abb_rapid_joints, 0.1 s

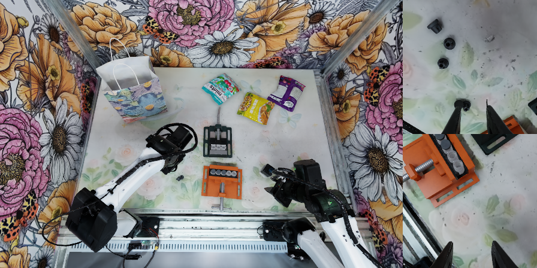R joints 16 49 42 -61 -17 -36, 163 -206 134, 27 38 -88, 82 -57 0, 42. L joints -32 90 64 -61 -6 -81, 243 169 90, 9 7 -99, 74 -67 2, 27. Camera 58 51 912, 35 0 -94, 4 -100 1
T_ROB_R: MoveAbsJ [16.2,49.1,42.0,-60.7,-17.4,-36.0], vmax, fine, tool0;
T_ROB_R: g_MoveTo 41.8;
T_ROB_L: MoveAbsJ [-32.0,90.0,63.5,-61.1,-6.2,-80.9], vmax, fine, tool0;
T_ROB_L: g_MoveTo 27.2;

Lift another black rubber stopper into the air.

T_ROB_R: g_MoveTo 42.2;
T_ROB_L: MoveAbsJ [-23.8,84.8,58.7,-58.5,-9.1,-86.2], vmax, fine, tool0;
T_ROB_L: g_MoveTo 28.0;
